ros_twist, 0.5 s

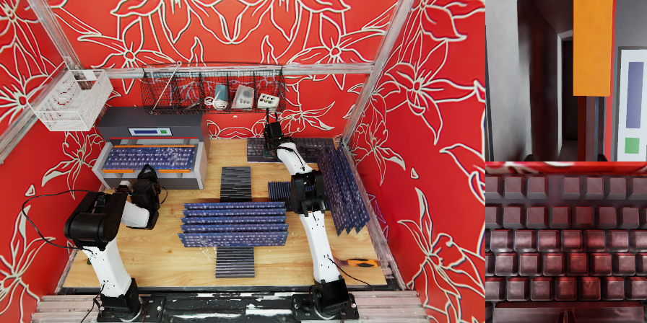R 634 -202 38, 58 -4 -81, -3 -100 2, 0. L 469 331 121, 94 32 -9, 10 -1 99, 36. Camera -125 -60 873, 64 1 -76, -1 -100 -2

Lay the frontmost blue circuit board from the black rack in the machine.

right_twist: {linear: {x: -0.006, y: -0.004, z: -0.020}, angular: {x: 0.01, y: 0.00, z: 0.01}}
right_gripper: {position: 0.000}
left_twist: {linear: {x: -0.072, y: 0.004, z: -0.011}, angular: {x: 0.01, y: -0.05, z: -0.01}}
left_gripper: {position: 0.037}
